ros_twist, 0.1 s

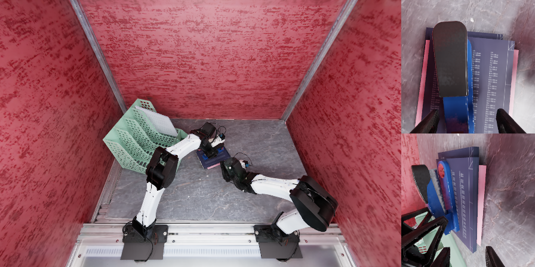R 319 -74 77, 71 30 -63, -58 -25 -77, 36. L 418 -20 72, 23 -40 -89, -87 -50 0, 60. Camera -120 64 894, 64 -1 -77, 0 -100 1

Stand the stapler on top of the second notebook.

right_twist: {linear: {x: 0.000, y: 0.000, z: 0.000}, angular: {x: 0.00, y: 0.00, z: 0.00}}
right_gripper: {position: 0.036}
left_twist: {linear: {x: -0.014, y: 0.022, z: 0.059}, angular: {x: 0.00, y: 0.00, z: 0.00}}
left_gripper: {position: 0.060}
